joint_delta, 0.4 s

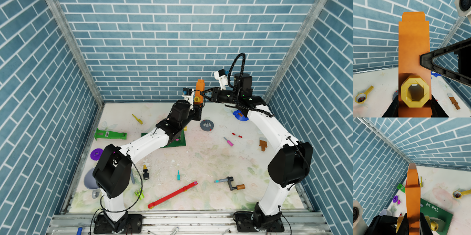R joints 14 105 101 -19 -42 25, 479 -73 345, 50 81 -30, 53 -56 -64, 14. L joints -40 104 83 9 -7 -22, 447 -49 303, 82 -54 -21, -46 -82 34, 38. Camera -126 62 903, 64 -1 -77, -1 -100 1

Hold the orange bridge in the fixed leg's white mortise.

R502498497504507503528 L499501499506498503486
